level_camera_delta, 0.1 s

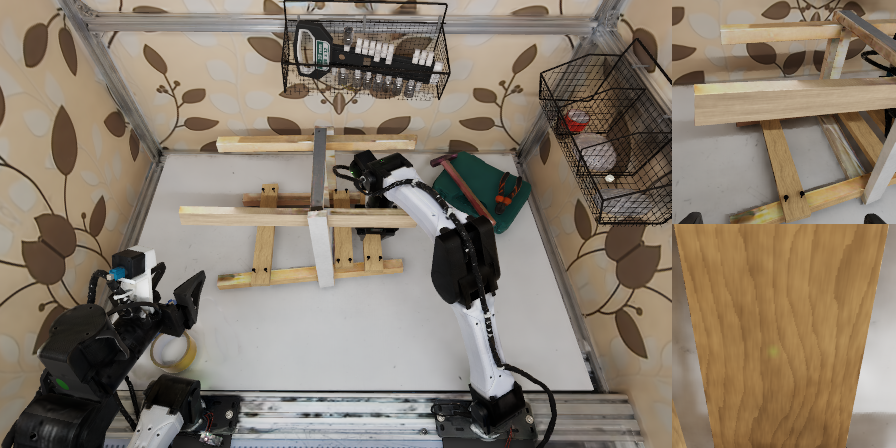R 89 807 499, -6 100 -1, 100 6 1, 44. L -257 559 271, 26 28 92, 97 -7 -25, 67. Camera 873, 0 83 55, 100 0 0

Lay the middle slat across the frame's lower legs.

R500504499500499500456 L500500500500500500501
